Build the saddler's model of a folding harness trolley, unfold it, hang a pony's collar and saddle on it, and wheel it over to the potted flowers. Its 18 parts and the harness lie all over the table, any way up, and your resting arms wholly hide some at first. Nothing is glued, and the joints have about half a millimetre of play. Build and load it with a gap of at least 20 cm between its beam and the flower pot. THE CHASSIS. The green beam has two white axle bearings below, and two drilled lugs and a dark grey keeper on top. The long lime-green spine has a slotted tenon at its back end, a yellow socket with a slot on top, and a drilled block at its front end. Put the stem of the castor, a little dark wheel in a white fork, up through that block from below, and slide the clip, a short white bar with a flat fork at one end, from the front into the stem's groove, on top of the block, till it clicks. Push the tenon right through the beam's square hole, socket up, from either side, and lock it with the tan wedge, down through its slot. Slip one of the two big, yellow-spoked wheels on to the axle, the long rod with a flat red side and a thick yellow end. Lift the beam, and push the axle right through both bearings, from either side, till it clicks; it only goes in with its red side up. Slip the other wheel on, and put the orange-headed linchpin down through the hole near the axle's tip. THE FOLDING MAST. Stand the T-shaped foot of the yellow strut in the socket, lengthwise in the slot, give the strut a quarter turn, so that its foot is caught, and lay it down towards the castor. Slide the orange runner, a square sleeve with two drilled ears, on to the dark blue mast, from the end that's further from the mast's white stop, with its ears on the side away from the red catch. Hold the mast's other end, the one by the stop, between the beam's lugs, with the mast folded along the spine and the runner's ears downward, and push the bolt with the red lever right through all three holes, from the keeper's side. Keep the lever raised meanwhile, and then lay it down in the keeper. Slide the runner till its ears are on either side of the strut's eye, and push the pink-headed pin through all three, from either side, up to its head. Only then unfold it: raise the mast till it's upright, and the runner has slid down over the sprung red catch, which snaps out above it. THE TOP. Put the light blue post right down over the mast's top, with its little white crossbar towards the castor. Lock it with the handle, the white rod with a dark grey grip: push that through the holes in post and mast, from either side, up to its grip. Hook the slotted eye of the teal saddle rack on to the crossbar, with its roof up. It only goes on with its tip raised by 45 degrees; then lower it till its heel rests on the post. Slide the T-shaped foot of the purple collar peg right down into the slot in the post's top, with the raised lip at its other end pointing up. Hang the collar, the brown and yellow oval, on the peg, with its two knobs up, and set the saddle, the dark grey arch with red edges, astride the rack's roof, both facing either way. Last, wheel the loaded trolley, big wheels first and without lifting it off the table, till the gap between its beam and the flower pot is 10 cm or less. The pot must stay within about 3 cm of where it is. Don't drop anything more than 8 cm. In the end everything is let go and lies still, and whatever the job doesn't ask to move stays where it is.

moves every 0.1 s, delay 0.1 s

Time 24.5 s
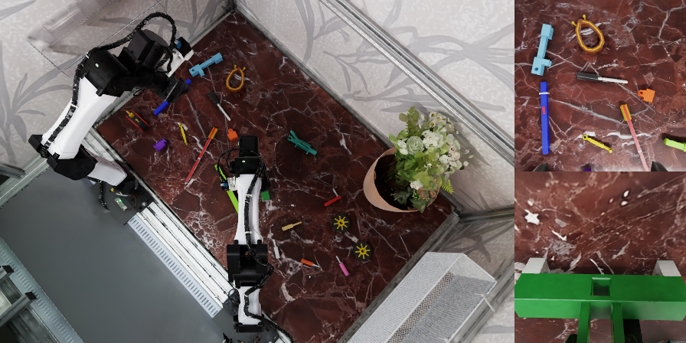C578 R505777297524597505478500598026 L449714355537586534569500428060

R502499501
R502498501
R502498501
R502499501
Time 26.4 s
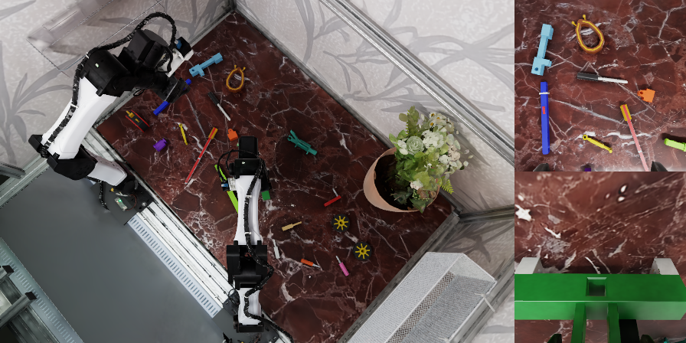C578 R506777298526596508477499597046 L449714355537586534569500428060

R498499498
R497494498
R497489498
R496484498
R496480500
R495479501501501501500
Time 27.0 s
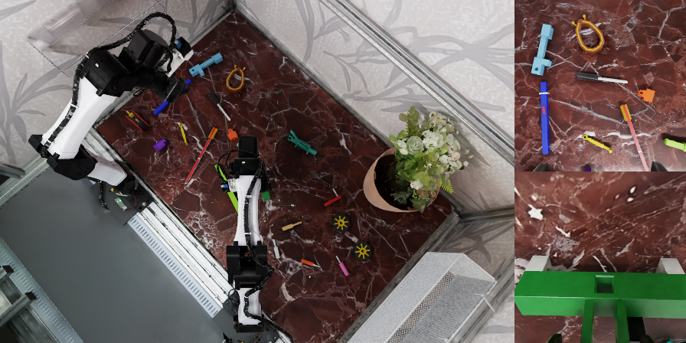C578 R506776297526596505477501597046 L449714355537586534569500428060

R494478501
R495481500502506502500
R496486498502510503500
R495489494503516505500
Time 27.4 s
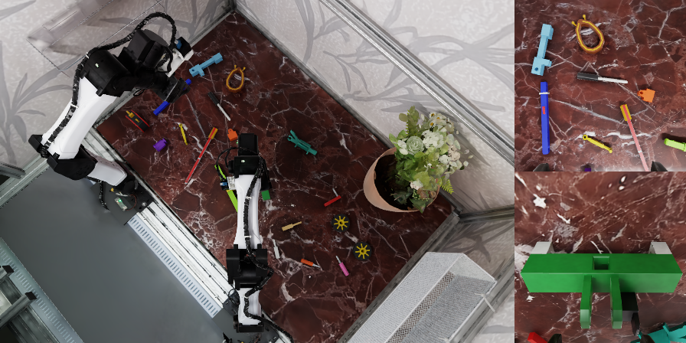C578 R506771297526596506479500598046 L449714355537586534569500428060

R495488494504520506500
R495488492505524506500
R496487490505526506500
R496488488505527507500
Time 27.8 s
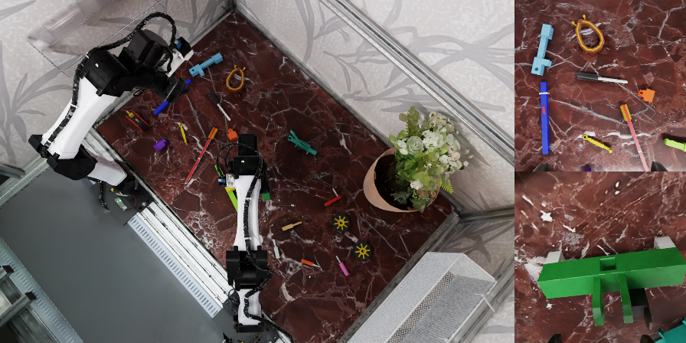C578 R505769295523597503496498600046 L449714355537586534569500428060

R496491485505528507500
R498495482504529507500
R498498481503529507500
R498499482503529507486
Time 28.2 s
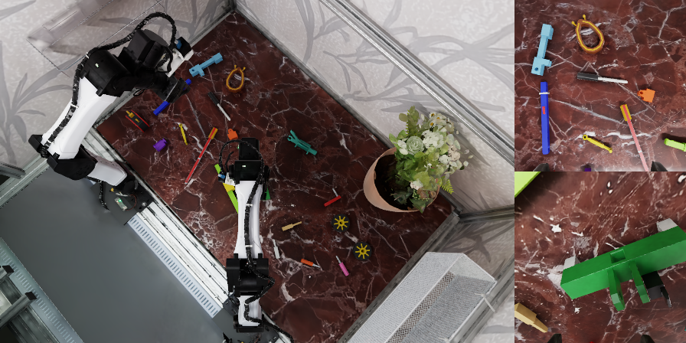C578 R504767290519598502522493597046 L449714355537586534569500428060

R498499483503529506486
R498500482503529506492
R498500483503529506500
R498500483503529506500
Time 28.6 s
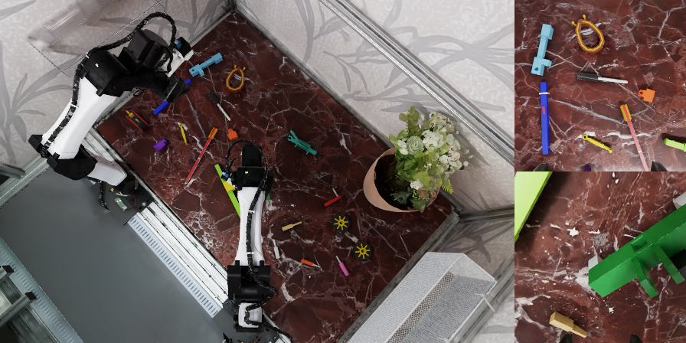C578 R504767284516599499546494588033 L449714355537586534569500428060

R498500484504529506500
R498501484504529506500
R498501484504529506500
R498502486504529506500
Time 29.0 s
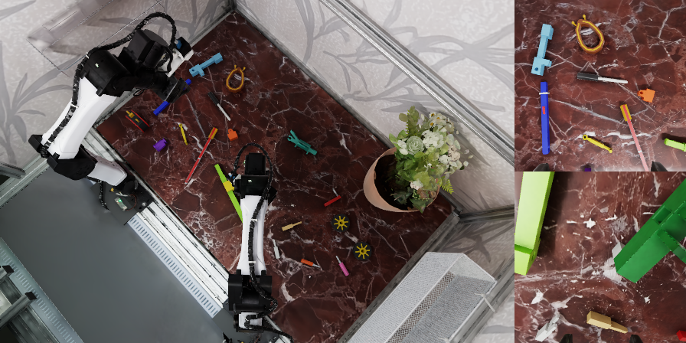C578 R504767277511599496568495573033 L449714355537586534569500428060

R497502486504529506500
R497503486504529505500
R497503486504529505500
R498503486503530505500
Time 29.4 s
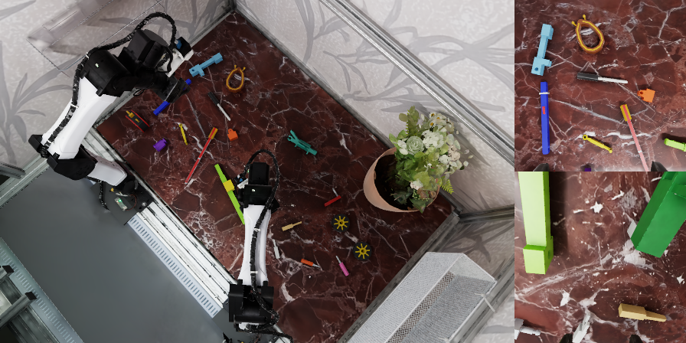C578 R504768270507600495585497553033 L449714355537586534569500428060

R498503486503530505500
R498504486503530505500
R498504486502529505500
R498504486502529505500
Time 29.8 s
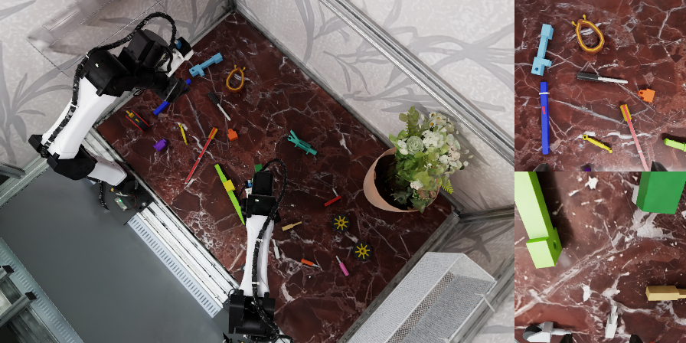C578 R504768263502600494596499528033 L449714355537586534569500428060

R498505487502529505500
R498505486502529504500
R498505486502529504500
R498505487501529504500
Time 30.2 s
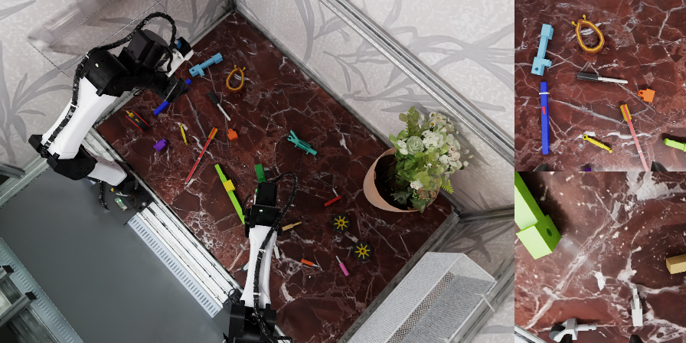C578 R504770256498600493600502501033 L449714355537586534569500428060

R499505487501529504500
R499506488500529504500
R499506487500529504500
R498506487500528504500
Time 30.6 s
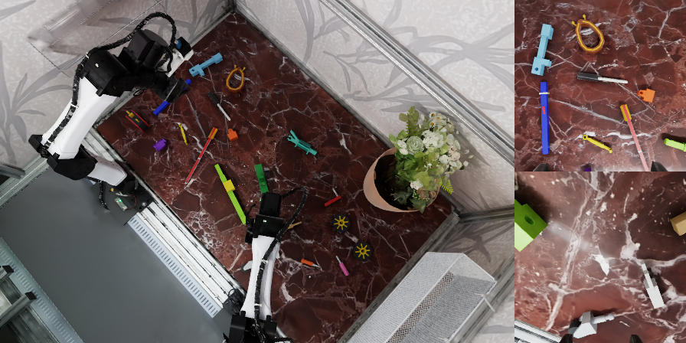C578 R504771250494600493597504474033 L449714355537586534569500428060

R498506487500528504500
R498506488500528504500
R499506488499529504500
R499507488499529504500
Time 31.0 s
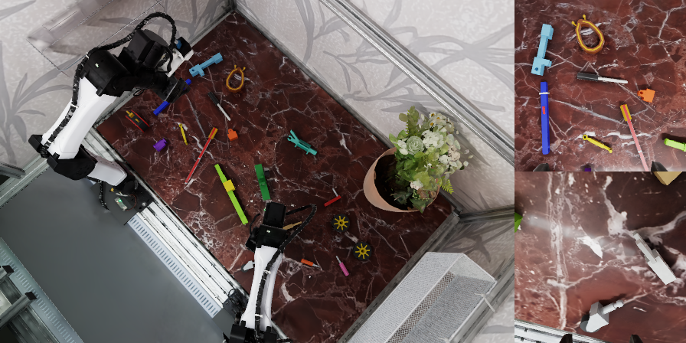C578 R504773244489599493586506450033 L449714355537586534569500428060

R499507488498529504500
R498507489498528504500
R499506490498528504500
R499507491498528504500
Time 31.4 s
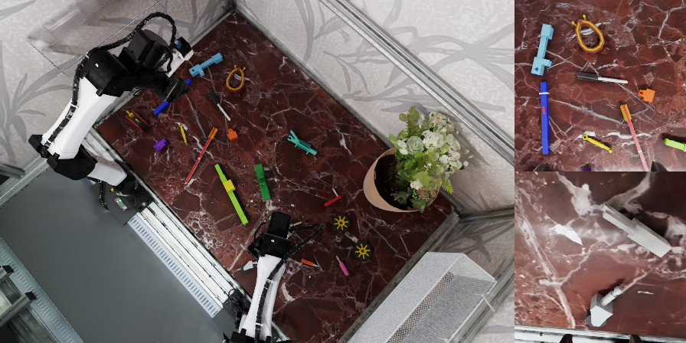C578 R504774238484599493570506429033 L449714355537586534569500428060

R499507492497527503500
R498505496498520503500
R498505497498519502500
R499505497499519502500
